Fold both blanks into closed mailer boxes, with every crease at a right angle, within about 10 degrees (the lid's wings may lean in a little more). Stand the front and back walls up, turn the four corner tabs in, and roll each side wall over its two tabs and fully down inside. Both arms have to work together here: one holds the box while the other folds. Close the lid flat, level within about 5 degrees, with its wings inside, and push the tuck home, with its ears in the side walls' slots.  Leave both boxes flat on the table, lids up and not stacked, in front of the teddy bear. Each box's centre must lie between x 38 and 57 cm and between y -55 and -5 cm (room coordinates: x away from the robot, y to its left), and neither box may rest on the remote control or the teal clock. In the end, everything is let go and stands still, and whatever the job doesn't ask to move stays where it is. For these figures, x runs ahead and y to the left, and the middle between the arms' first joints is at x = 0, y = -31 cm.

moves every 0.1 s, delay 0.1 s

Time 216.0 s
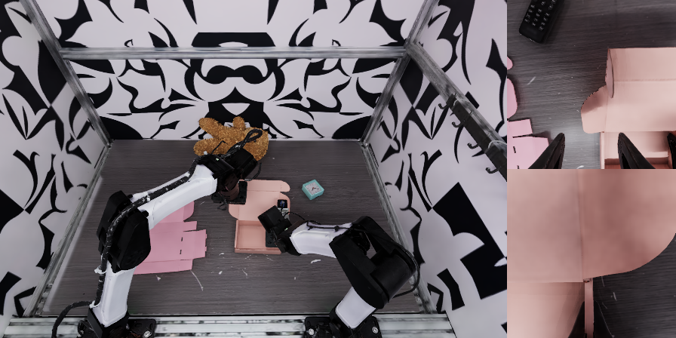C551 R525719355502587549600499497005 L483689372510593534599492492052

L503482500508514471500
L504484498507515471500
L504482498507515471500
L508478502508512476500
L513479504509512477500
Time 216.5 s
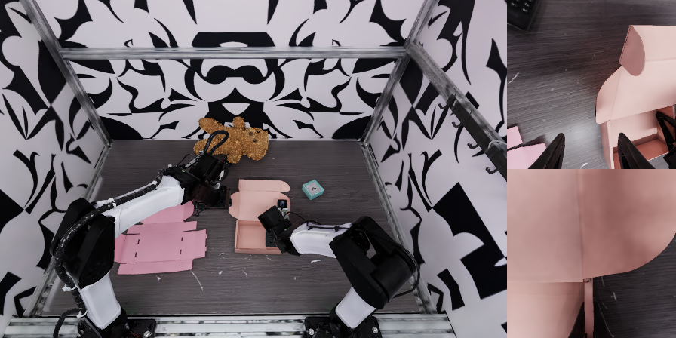C551 R525719355502587549600499497005 L478693369537588531593467483052

L517481504509512478500
L514485502508511480500
L512484503508510481500
L513481505509509482500
L514480504509509482500
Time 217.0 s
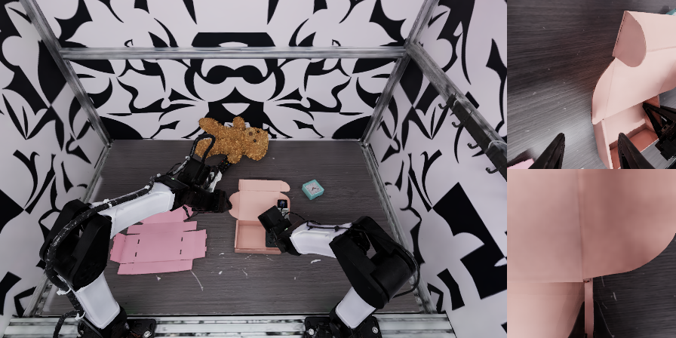C551 R525719355502587549600499497005 L480697368553581526585452476052

L513481504509509483500
L512481504509508485500
L510480504508506488500
L509480504508505491500
L508480504508504493500
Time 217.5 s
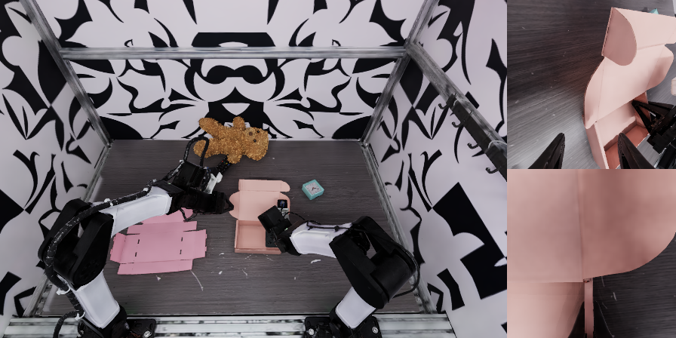C551 R525719355502587549600499497005 L481697368562575525578445472052

L506482504507503494500
L505483503507503494500
L504484503506503495500
L504484503506502495500
L504484503506502495500
